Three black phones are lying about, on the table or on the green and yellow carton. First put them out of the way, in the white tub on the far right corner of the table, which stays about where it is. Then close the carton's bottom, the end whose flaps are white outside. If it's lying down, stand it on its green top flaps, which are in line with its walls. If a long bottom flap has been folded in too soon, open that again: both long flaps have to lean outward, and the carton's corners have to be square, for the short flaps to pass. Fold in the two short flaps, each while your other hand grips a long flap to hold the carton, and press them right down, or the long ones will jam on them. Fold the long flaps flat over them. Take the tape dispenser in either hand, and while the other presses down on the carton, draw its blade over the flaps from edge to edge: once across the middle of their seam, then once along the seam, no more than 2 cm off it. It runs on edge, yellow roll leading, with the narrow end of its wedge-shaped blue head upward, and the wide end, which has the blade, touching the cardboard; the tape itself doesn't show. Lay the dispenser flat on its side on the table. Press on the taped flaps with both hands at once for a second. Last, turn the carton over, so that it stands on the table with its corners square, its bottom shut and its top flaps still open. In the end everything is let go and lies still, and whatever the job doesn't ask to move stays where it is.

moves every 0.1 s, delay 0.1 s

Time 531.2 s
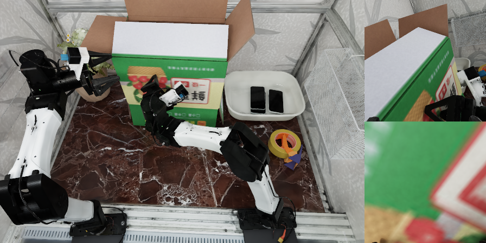C556 R478651396508499600553585497082 L452613375591502542539533414076

L495511505
L495511504
L495511504
L496511504
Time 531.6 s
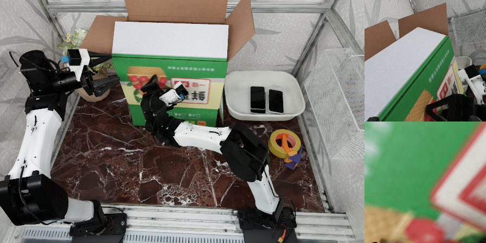C556 R478651396508499600553585497082 L452613375591502542538535415076

L497510504
L498506503
L498503502
L499502502
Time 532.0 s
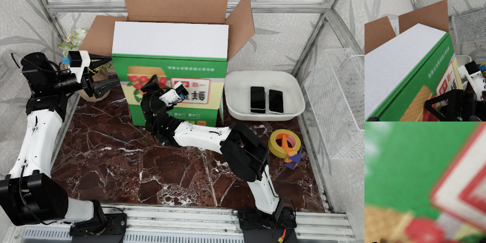C556 R478651396508499600553585497082 L451615375590503542539534414076

L500502502
L500502502
L500501502
L500501502
L500501502
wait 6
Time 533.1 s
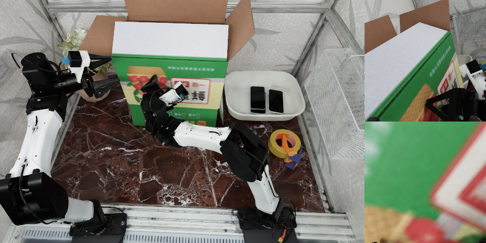C556 R478651396508499600553585497082 L451616376590503543540533414076

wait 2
L499497504497499497500
L497494508493498494500
L493491520485496489500
L491488529479495484500
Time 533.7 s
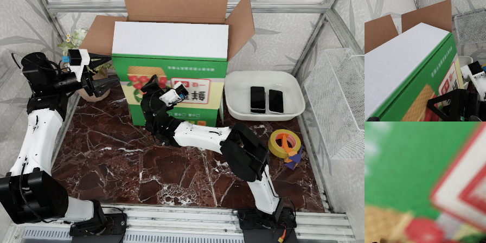C556 R478651396508499600553585497082 L450616377590502544541529414076

L488485538473494480500
L487483540470493478500
L486481541469493477500
L487482541468492476500
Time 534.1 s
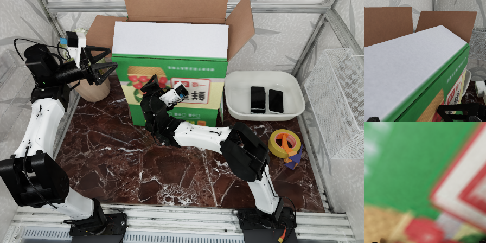C556 R478651396508499600553585497082 L447614390587500549549498413076

L487483541467492476500
L486486542465492475500
L486488542464493475500
L487491542464493475500
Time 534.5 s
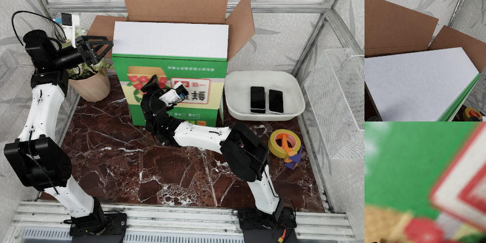C556 R478651396508499600553585497082 L442608405583499556551463423076

L489493540466493476500
L491493539468494478500
L495495533476496483500
L498497529483497487500
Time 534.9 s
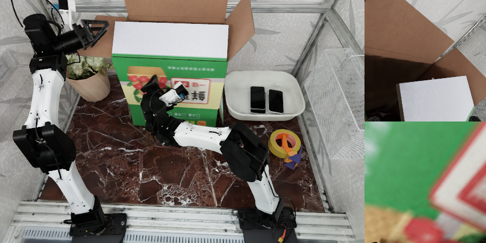C556 R478651396508499600553585497082 L438605417579500561547436439076

L502506522489499492500
L505508519494500495500
L506510516497500498500
L506509514
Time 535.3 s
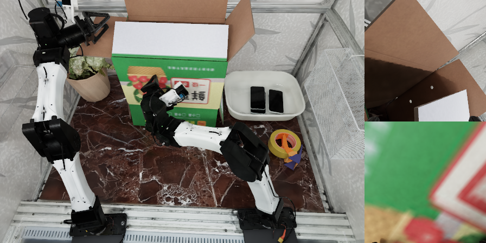C556 R478651396508499600553585497082 L438606427578501563542424449076

L505505510
L505503507500501499500
L504501505
L504500503
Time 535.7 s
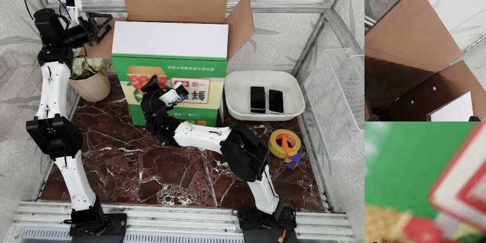C556 R478651396508499600553585497082 L439608430578502563541424451076

L504499502
L504498501
L504498502
L504498501
L504498501
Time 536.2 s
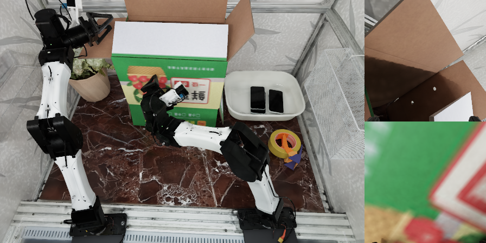C556 R478651396508499600553585497082 L439608430578501563541423451076

L502498500
L501498500
hold
hold
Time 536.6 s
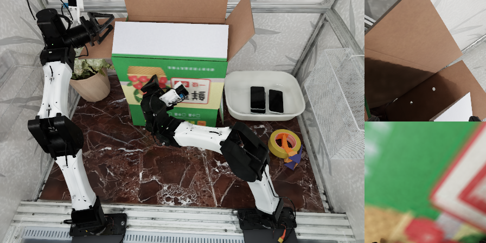C556 R478651396508499600553585497082 L440608430578501562540423450076

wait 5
L502500499
L504500499
L511500499500502500500
L516500498499503500500
L520500497499504500500
L521500497499504500500
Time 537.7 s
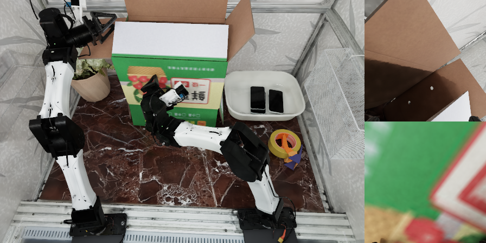C556 R478651396508499600553585497082 L443607430580500560539424449076

L521502498499504500500
L521503498499504500500
L518503498499504500500
L514503498499503500500
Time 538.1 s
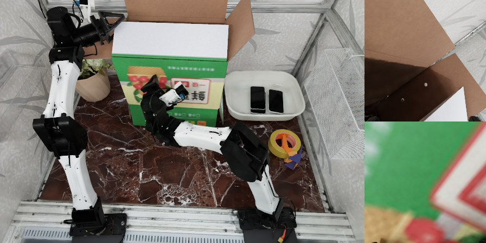C556 R478651396508499600553585497082 L450607428583500556537424446076

L508503499
L504503499498501500500
L502500496499501501500
L502496493500502502500
